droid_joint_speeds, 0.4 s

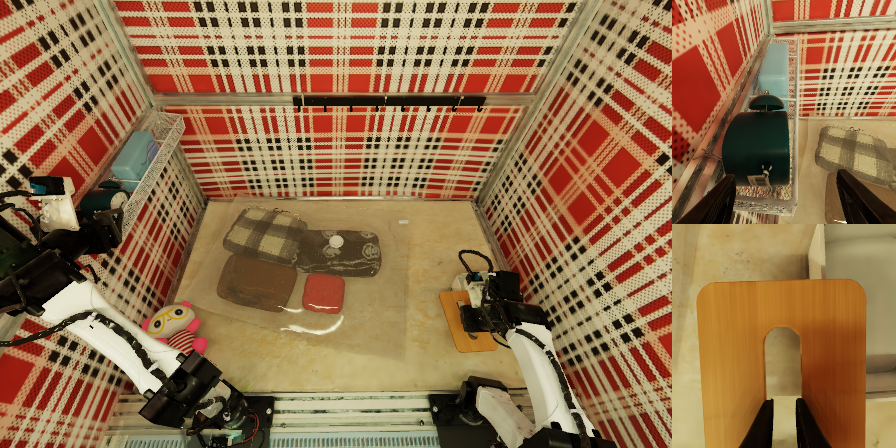R joints -11 54 41 -57 -5 -12, 202 -327 109, 34 1 -94, 3 -100 0, 15. L joints 58 81 109 -56 48 23, 283 518 461, 94 11 -32, 10 -99 -4, 70. Camera -107 53 912, 63 -2 -78, -1 -100 1

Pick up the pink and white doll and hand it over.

[-0.83, 0.28, 0.18, -0.06, -0.27, -0.80, 0.74, -0.40, -0.22, 0.13, -0.56, -0.70, -0.06, 0.23]
